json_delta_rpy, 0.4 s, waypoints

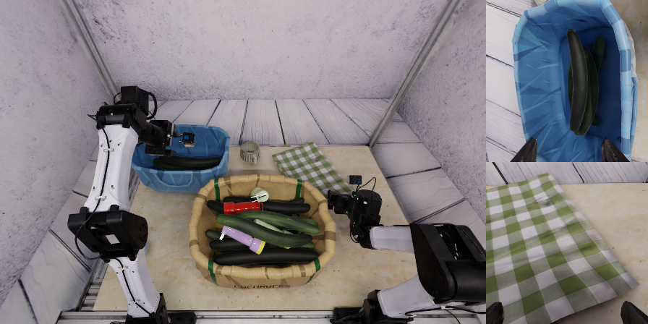R 395 -328 80, 89 -6 -44, -7 -100 -1, 88. L 463 279 297, 51 -27 -82, -82 12 -55, 48. Camera -70 61 803, 66 -1 -75, -3 -100 -1

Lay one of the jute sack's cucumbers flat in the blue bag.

{"left": {"position": {"x": -116.6, "y": -112.1, "z": 13.6}, "rotation": {"roll": -0.4, "pitch": 6.9, "yaw": -7.9}, "grip": 0.53}}
